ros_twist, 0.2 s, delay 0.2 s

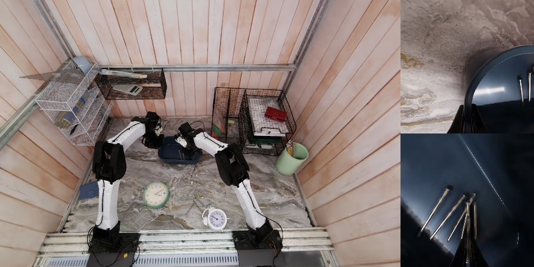R 442 -6 26, 27 17 -95, 76 -64 10, 2. L 460 161 55, 12 -19 -98, -7 -98 18, 5. Camera -119 -63 882, 63 -1 -77, -2 -100 -1

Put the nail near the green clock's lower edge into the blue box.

right_twist: {linear: {x: -0.017, y: -0.008, z: 0.106}, angular: {x: -0.03, y: -0.02, z: 0.01}}
right_gripper: {position: 0.021}
left_twist: {linear: {x: 0.000, y: 0.000, z: 0.000}, angular: {x: 0.00, y: 0.00, z: 0.00}}
left_gripper: {position: 0.000}
